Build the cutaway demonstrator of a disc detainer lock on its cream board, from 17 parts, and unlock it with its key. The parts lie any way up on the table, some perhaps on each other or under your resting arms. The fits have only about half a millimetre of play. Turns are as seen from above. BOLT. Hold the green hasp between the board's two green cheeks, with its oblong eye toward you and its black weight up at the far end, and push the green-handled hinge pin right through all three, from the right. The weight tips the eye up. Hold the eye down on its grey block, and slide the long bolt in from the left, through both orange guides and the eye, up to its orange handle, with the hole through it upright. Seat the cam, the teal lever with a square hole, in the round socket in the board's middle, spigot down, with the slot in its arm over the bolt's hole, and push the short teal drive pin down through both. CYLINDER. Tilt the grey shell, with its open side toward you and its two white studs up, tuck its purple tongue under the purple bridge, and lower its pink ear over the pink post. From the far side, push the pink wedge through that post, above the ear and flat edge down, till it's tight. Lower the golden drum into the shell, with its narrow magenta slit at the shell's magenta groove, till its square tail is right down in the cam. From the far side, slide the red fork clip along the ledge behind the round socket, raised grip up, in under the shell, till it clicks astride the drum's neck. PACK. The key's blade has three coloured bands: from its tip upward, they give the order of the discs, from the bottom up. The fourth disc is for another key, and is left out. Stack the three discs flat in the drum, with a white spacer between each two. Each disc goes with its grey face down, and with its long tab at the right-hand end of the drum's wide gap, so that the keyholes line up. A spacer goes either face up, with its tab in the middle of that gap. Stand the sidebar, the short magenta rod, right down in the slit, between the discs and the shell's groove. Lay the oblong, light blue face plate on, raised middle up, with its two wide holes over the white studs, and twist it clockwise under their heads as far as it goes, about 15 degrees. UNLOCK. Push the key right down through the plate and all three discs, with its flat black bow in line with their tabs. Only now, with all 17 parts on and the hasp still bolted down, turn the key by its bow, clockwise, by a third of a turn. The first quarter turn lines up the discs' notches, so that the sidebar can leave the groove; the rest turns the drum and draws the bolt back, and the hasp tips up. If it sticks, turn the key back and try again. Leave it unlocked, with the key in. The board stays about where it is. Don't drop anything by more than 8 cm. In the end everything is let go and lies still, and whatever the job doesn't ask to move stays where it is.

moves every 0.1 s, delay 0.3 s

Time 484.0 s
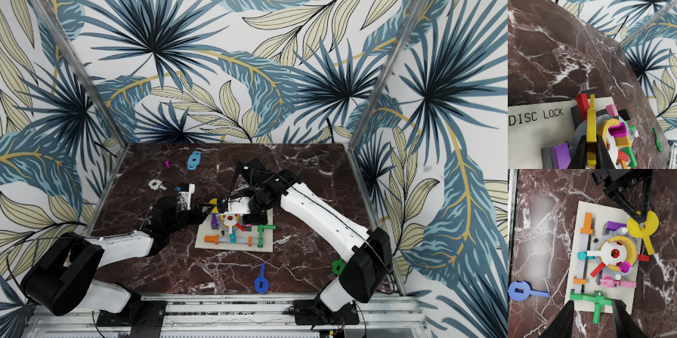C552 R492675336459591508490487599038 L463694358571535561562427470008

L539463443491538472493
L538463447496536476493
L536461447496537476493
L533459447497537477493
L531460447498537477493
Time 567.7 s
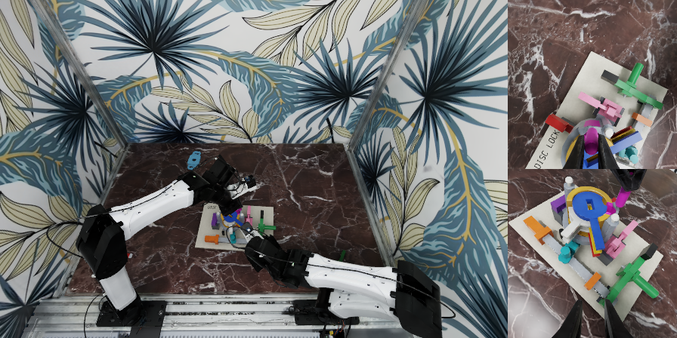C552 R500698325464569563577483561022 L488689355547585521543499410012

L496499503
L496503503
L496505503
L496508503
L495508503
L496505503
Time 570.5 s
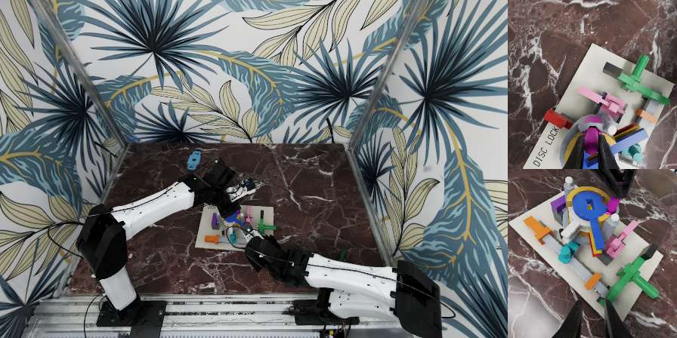C552 R500698325464569563577483561022 L487692355545586522543500410012

L501510500
L501511500
L501512500
L500512500
L500513500
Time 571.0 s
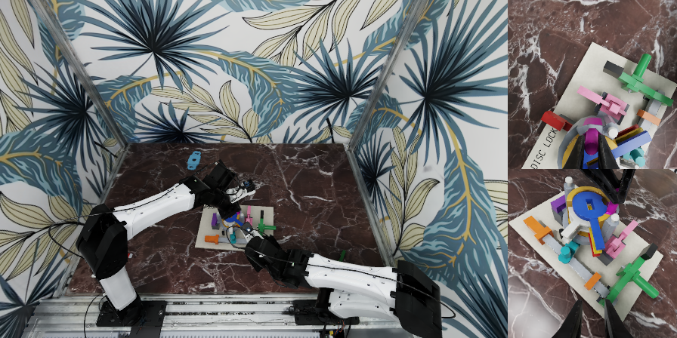C552 R500698325464569563577483561022 L487694355546586522543500410012

L500512500
L500507501
L500503501500499500490
L501502501
L501502500
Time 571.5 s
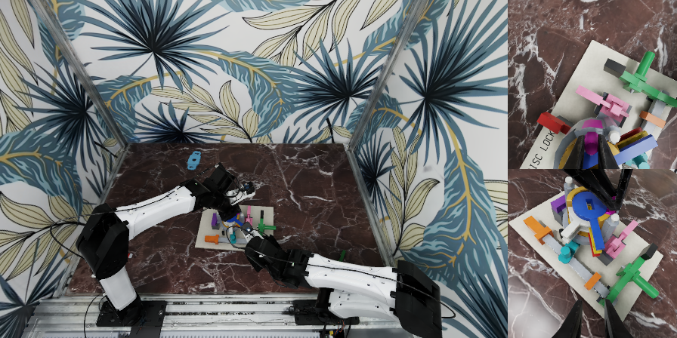C552 R500698325464569563577483561022 L487697355546586523543501410012

L500502501
L500502501
L500502501
L500502501
hold
L500502501
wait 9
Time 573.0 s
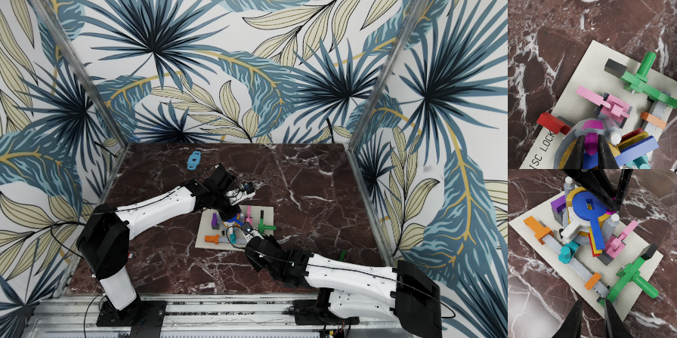C552 R500698325464569563577483561022 L487697355546586523544501410012

hold
L500497503500500500514
L499495506501499499508
L491477501501499499505
L484458495
L480455508501494498505
L479455522502490498505
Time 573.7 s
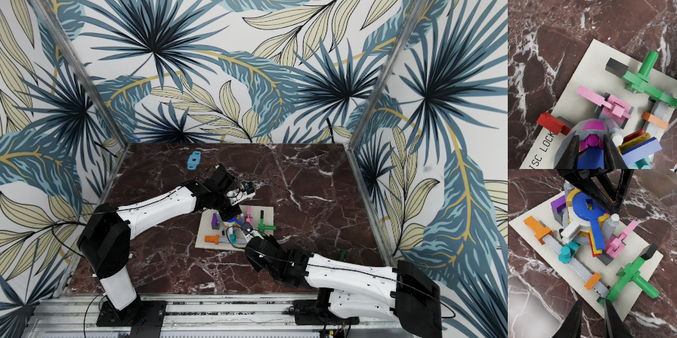C552 R500698325464569563577483561022 L487698356546586523544501410021

L484468523501490498500
L484485526500489499508
L487497529500488499508
L487502537500487498500
L491499534501489498500
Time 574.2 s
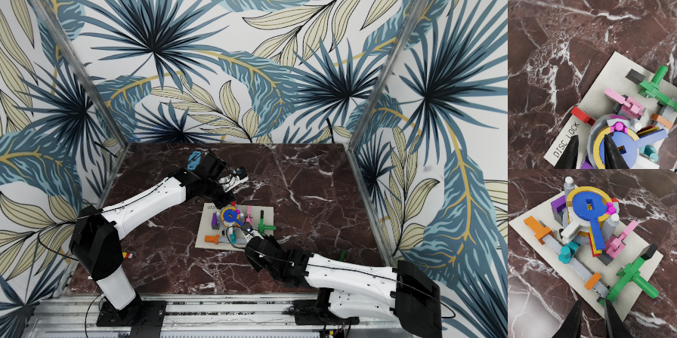C552 R500698325464569563577483561022 L481686364546583531553503415026

L490495536503488497508
L489493538504488497508
L485495542504486496500
L487496533503489497500
L486497532502489497507
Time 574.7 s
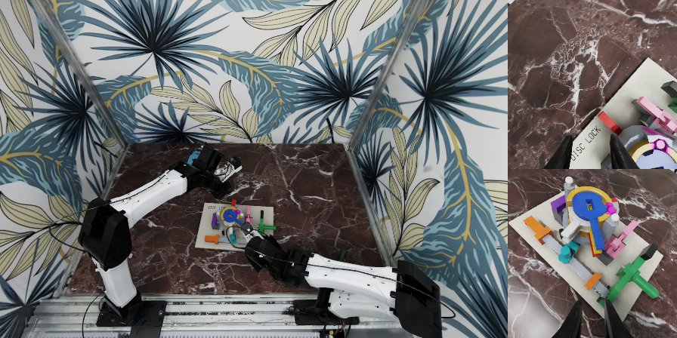C552 R500698325464569563577483561022 L476689376541583537565502424037

L486497534503489497507
L482497541503487497500
L485497531503490497500
L483498530503490497508
L482498531503489497508
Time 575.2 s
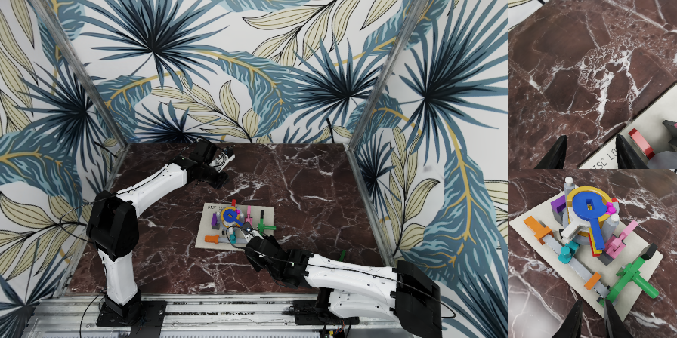C552 R500698325464569563577483561022 L470691389536582545576502435045

L478499538503487497500
L482498530503490497500
L479499529503490498507
L479498529503489497507
L475500535504488497500
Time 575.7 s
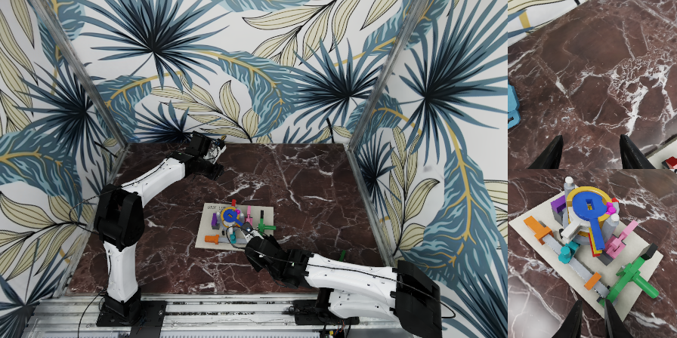C552 R500698325464569563577483561022 L462694402530580552585502447053

L479499528503490498500
L477500527503490498507
L476499528504489498507
L472500533505488497500
L477499526504490498500
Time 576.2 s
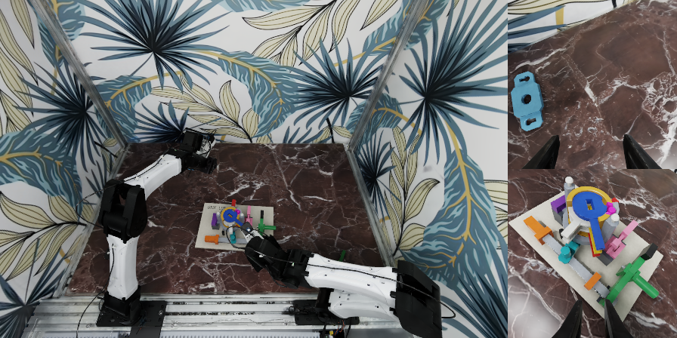C552 R500698325464569563577483561022 L453697412524579557592501460061

L474500525503490498507
L473499526504489498507
L472499528504489497500
L474500524504490498500
L477503518502492498507
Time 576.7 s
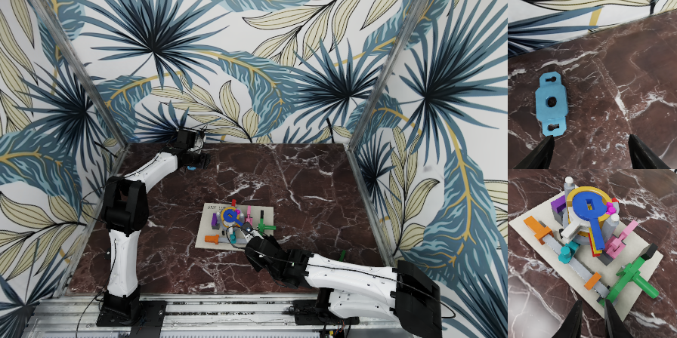C552 R500698325464569563577483561022 L443701421517577562596500472071

L483503513502494499507
L486502512501495499500
L488501511501496500500
L488500510501496500500
L489500508501497500500
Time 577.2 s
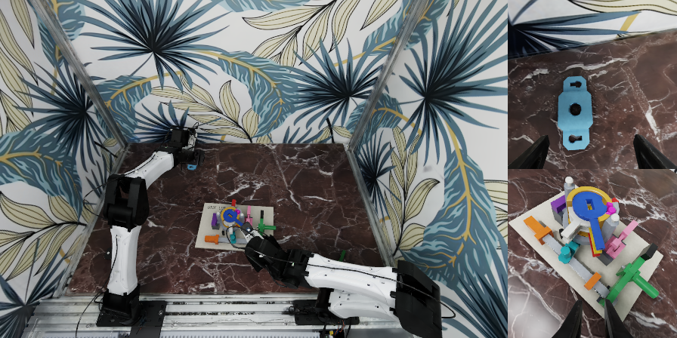C552 R500698325464569563577483561022 L434705428512576564599499483079

L490500507501497500500
L491499508
L491499508501497499500
L492498508
L494496507
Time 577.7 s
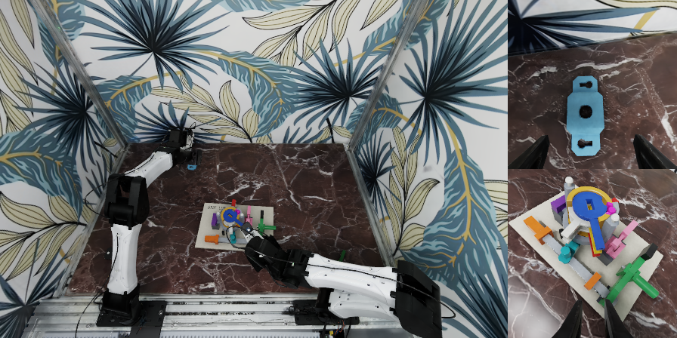C552 R500698325464569563577483561022 L430707429509576564599499487079

L496495506
L498494505
L499494504
L499495504
L499496504
